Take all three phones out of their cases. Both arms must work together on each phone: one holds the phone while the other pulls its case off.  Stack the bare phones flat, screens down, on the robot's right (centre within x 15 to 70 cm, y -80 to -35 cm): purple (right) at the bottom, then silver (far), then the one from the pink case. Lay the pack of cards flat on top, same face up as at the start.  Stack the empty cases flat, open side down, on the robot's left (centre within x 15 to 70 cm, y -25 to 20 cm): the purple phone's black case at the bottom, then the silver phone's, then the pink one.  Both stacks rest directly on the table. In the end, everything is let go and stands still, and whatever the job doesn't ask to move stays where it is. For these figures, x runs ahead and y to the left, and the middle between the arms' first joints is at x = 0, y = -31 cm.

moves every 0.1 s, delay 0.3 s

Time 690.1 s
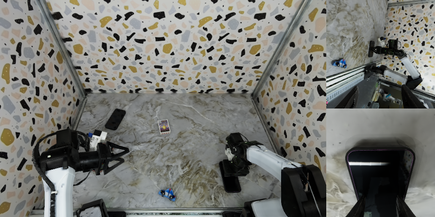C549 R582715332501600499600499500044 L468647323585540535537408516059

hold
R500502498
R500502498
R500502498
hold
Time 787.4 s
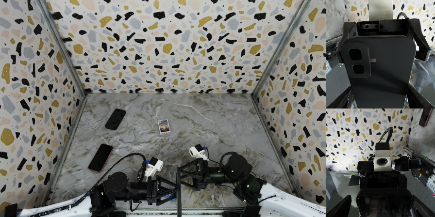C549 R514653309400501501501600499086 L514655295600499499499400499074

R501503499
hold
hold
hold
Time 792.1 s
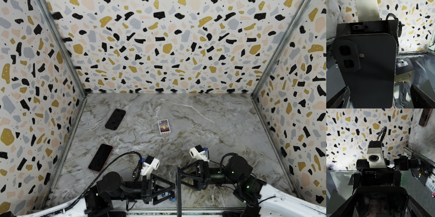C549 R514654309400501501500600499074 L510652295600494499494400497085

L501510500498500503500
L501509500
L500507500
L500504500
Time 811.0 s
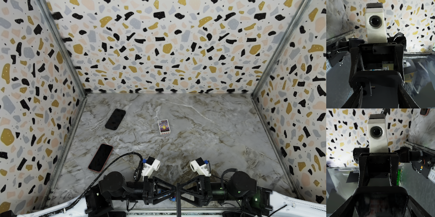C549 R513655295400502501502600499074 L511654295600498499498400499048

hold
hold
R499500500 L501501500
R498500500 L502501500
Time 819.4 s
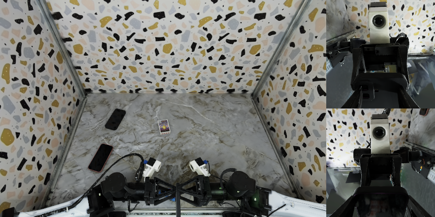C549 R513655296400502501502600499074 L512656295600499500499400499048

R491496500 L509497500
R491496500 L509497500
R491496500 L509497500
R491495500 L509497500
R491496500 L509497500
R491496500 L509497500
R491495500 L509497500
R491495500 L509497500
R493495500 L506497500
R496495500 L503497500
R498495500 L501497500
R501496500 L498497500
R503496500 L496498500
R505497500 L494499500
R504501500 L495501500
R503502499 L496504501
R502505500 L498508501498501503500
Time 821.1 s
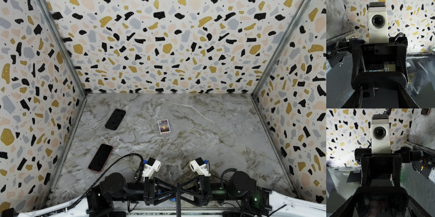C549 R513654296400501501501600499074 L511655295600497499497400498048

R501507501 L499509500497501504500
R501507501 L499509499498501504500
R501507501 L499509499498501504500
R501507501 L499507499498501503500
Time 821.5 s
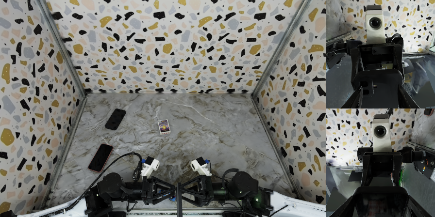C549 R513653295400499501499600500074 L510653295600495500495400498048

R501507500 L500505500
R500506500 L500503500
R500505500 L500502500
R500504500
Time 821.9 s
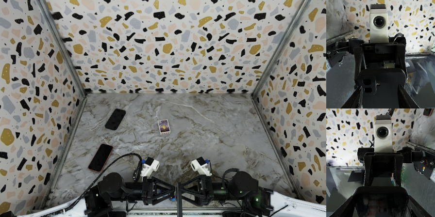C549 R514653296400500501500600500074 L510655295600497500497400499048

R500503500
hold
hold
hold
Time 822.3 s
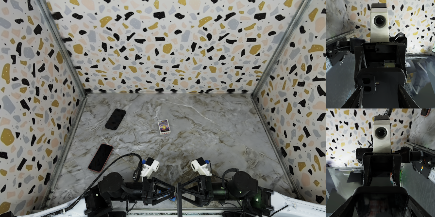C549 R514654296400501501501600499074 L510655295600498499498400500048

hold
L500501500500500500539
L500501500500500500539
L500500500500500500519
hold
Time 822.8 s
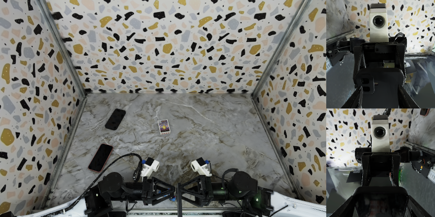C549 R514655296400501501501600499074 L510655295600498499498400500057

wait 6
R499500505 L498499496501499498500
R499500511 L496499492501499496500
R498499515 L496499493501499497500
R498495514 L498498497
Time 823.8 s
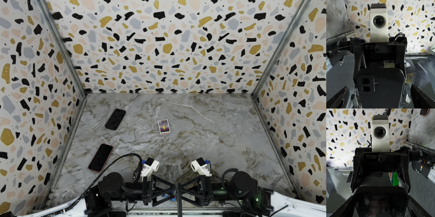C549 R514655296400502501502600499074 L510655295600498499498400500086

R498491510502498503490 L499495502501498498500
R498488508502497504490 L500497501
R498486506503497505490 L500497501
R498485502503497505490 L500497501
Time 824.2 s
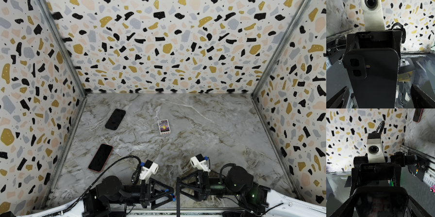C549 R514658302400505504505600496074 L509656293600496499496400499086

R498484502503497505490 L500497500
R498484503503497505490 L500497500
R498485506503498504490 L500497499
R498485506503498504490 L500497500
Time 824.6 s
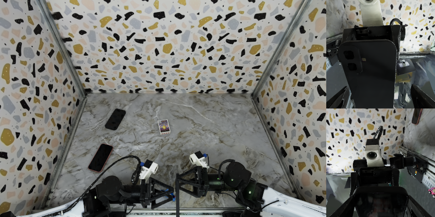C549 R513659305400505503505600496074 L509656293600496500496400499086

R498483502503498504490 L500497499
R497482500503498505490 L500497500
R497481499504498505490 L500498500
R497481499504499505490 L500498500
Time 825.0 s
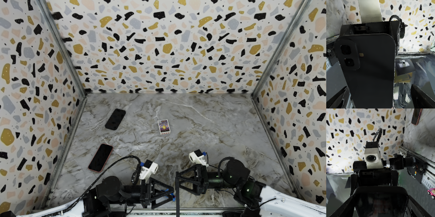C549 R513659307400505502505600495074 L509656293600496500496400499086

R498482500503499504490
R498483500503499504490
R498484500503499504490
R499489500502500503490
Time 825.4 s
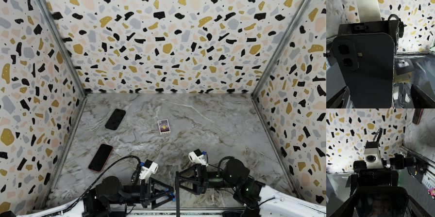C549 R513659307400505501505600496074 L509655293600495500495400499086

R499495500
hold
hold
hold
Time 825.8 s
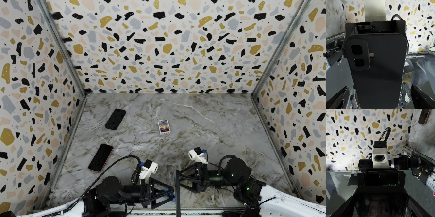C549 R513655307400501501501600498074 L509655293600495500495400499086

L501500499500500501500
L503500499500500502500
L504499499499500504500
L505498500499500504500
L504496501499500503500
L502496501
L501498500
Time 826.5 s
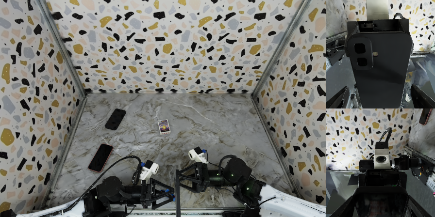C549 R513655307400501501501600499074 L510656293600497499497400499086

L501497500
L501497500
L500497500
hold
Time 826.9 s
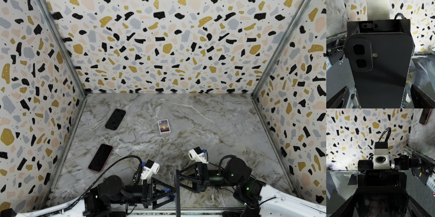C549 R513655307400501501501600499074 L510655293600498499498400500086

hold
hold
hold
L500498500
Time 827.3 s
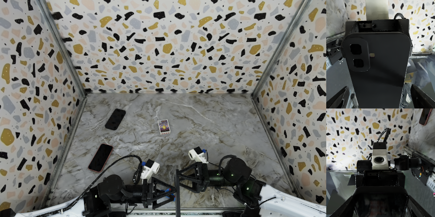C549 R513655307400501501501600499074 L510655293600499499499400500086

L500498500
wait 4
L500497500
L500497500501500500500
L500497500
hold
L500503500
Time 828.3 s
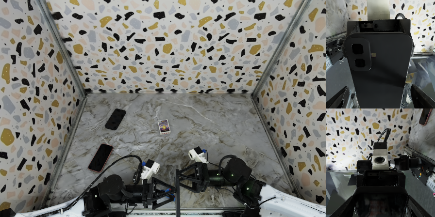C549 R513655307400501501501600499074 L510655293600499499499400500086

L500504500
L500504500
L500503501
L500503500
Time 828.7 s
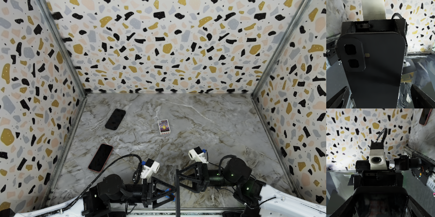C549 R513655307400501501501600499074 L510653293600498499498400499086

L500502500
hold
hold
hold
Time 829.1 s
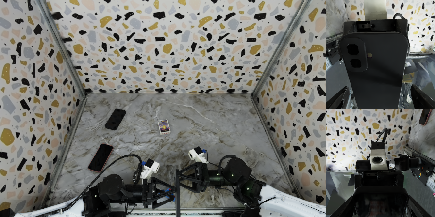C549 R513655307400501501501600499074 L510654293600499499499400499086

hold
L501501500
L503501500
L504502501
L506502501
L504498501
L502495500501501497500
L501494500501501496500
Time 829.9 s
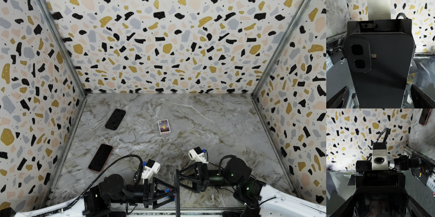C549 R513655307400501501501600498074 L511656293600501499501400500086

L500494500501501497500
L501495499
L500496499
L500496499
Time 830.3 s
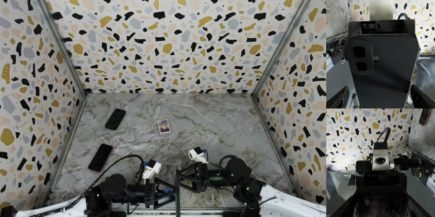C549 R513655307400501501501600498074 L512656293600502499502400500086

L500497499
hold
hold
hold
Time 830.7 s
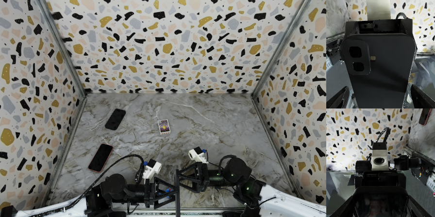C549 R513655307400501501501600498074 L512655293600500499500400499086

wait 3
L500502501
L501502501499499500500
L501502501
hold
hold
L500502500
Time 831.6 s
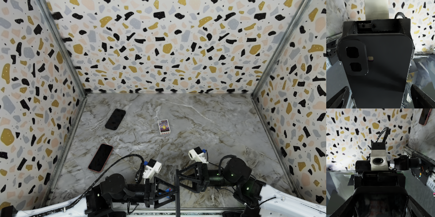C549 R513655307400501501501600498074 L512654293600499498499400499086

L500502500
L500503500
L500503500
L500503500
L500503500
